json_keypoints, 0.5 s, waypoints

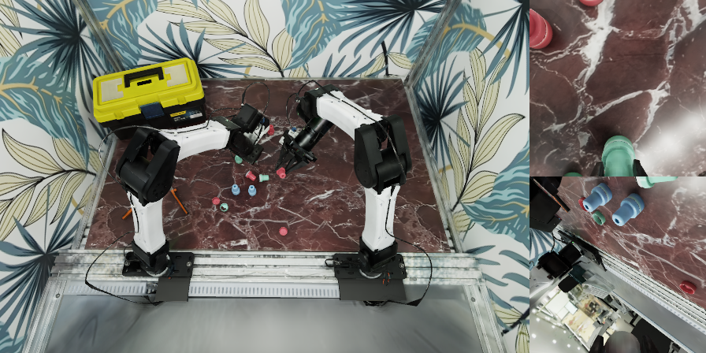R 248 -55 143, -52 62 -59, -18 -75 -63, 24. L 359 41 40, 29 -21 -93, -60 -80 0, 18. Camera -159 -24 879, 46 2 -89, 1 -100 -2
{"right": {"points": [310.3, -129.1, 213.3, 251.6, -38.3, 156.7, 243.5, -71.4, 129.0]}, "left": {"points": [325.1, 66.2, 151.7, 348.2, 25.9, 39.5, 370.8, 56.2, 39.6]}}

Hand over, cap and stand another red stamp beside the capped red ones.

{"right": {"points": [309.4, -126.7, 217.6, 248.7, -41.4, 158.1, 243.8, -56.0, 145.4]}, "left": {"points": [317.3, 66.6, 177.2, 340.9, 17.6, 67.2, 372.2, 58.7, 67.7]}}
